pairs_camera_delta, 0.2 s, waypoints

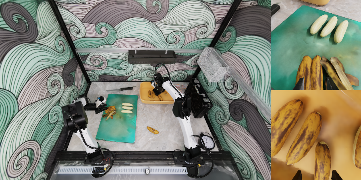R 213 32 1057, 2 41 91, 84 -50 21, 39. L -250 145 940, 78 10 62, 40 69 -60, 30. Camera 892, 0 -65 -76

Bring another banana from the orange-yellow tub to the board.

R: position x=+8 y=+0 z=+1 rotation rx=+0.1 ry=+1.4 rz=-0.5 grip=+1 | L: position x=+0 y=+0 z=+0 grip=+1
